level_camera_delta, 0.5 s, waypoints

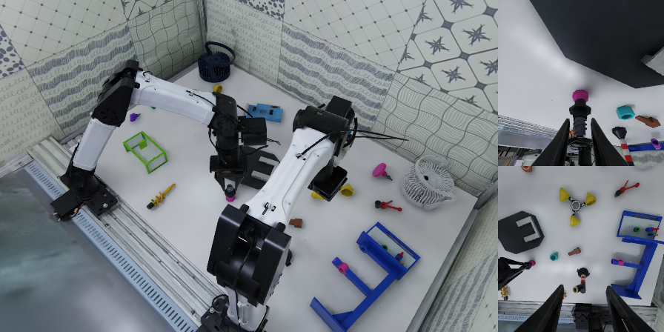R 155 637 434, 15 97 17, 75 0 -67, 54. L -54 798 548, 0 96 -27, 100 1 5, 28. Camera 856, 0 79 62, 100 0 0

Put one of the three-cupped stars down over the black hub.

R531551556504519496499 L495470507500500502499
